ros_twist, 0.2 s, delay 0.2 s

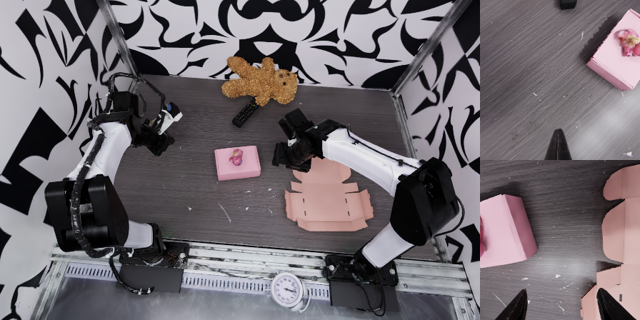R 289 -71 107, 20 20 -96, -4 -98 -21, 66. L 319 293 148, 42 -37 -83, -65 -76 2, 0. Camera -120 46 840, 49 3 -87, 8 -100 1

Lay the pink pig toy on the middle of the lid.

right_twist: {linear: {x: -0.004, y: -0.030, z: -0.003}, angular: {x: -0.02, y: -0.02, z: 0.01}}
right_gripper: {position: 0.066}
left_twist: {linear: {x: 0.000, y: 0.000, z: 0.000}, angular: {x: 0.00, y: 0.00, z: 0.00}}
left_gripper: {position: 0.000}
